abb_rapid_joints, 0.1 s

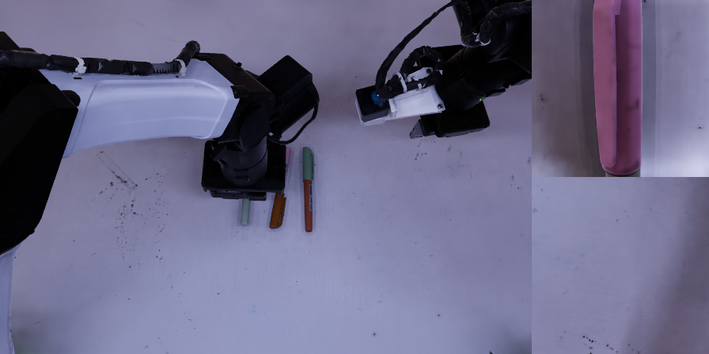R joints 16 91 71 -50 -10 -90, 336 -178 137, 27 27 -92, 91 25 34, 37. L joints -47 114 78 -47 -7 -45, 286 34 31, 17 0 -98, -2 -100 0, 10. Camera -109 1 695, 53 1 -85, 2 -100 0
T_ROB_R: MoveAbsJ [15.5,91.3,71.1,-49.7,-10.4,-90.0], vmax, fine, tool0;
T_ROB_R: g_MoveTo 37.1;
T_ROB_L: MoveAbsJ [-47.0,114.5,78.1,-46.6,-6.5,-45.0], vmax, fine, tool0;
T_ROB_L: g_MoveTo 10.2;

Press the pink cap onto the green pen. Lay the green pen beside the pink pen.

T_ROB_R: MoveAbsJ [15.2,93.0,72.4,-52.1,-9.1,-89.2], vmax, fine, tool0;
T_ROB_R: g_MoveTo 36.5;
T_ROB_L: MoveAbsJ [-47.7,115.2,75.9,-42.2,-9.3,-46.9], vmax, fine, tool0;
T_ROB_L: g_MoveTo 0.0;
